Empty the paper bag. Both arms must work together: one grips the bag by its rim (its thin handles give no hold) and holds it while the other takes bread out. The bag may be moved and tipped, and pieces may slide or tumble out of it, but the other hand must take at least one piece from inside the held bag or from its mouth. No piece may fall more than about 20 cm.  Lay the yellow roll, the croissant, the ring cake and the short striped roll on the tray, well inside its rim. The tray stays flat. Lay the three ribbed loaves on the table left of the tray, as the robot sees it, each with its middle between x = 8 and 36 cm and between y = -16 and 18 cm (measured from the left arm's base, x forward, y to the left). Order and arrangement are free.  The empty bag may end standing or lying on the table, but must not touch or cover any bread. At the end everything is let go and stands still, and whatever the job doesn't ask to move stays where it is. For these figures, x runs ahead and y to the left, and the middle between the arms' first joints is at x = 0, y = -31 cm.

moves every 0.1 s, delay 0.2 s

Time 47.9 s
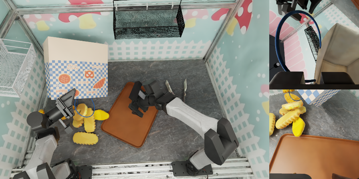C558 R504705350430567524535503594075 L436658352578493562469582549003

hold
hold
L495498507497496492497
L490494513493492486497
L487493519491490480497
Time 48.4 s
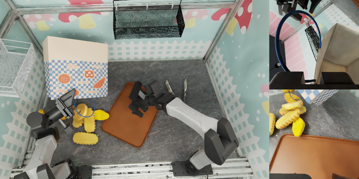C558 R504705350430567524535503594075 L436658352578492562469582548003

L486493522489489476497
L489495525488489474497
L492497526487490474497
L493497526487491474497
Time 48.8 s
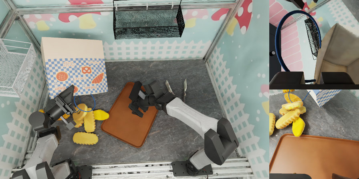C558 R504705350430567524535503594075 L433657358570485570482591537003

L491498526486490474497
L490500526486489473497
L490502525485489473497
L489508526482489473497
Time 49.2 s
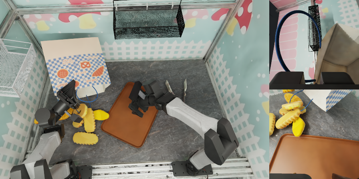C558 R504705350430567524535503594075 L434655364561479577501597526003

L488511526481489473497
L487513525481489474497
L488515524480489474497
L487516523480488474497
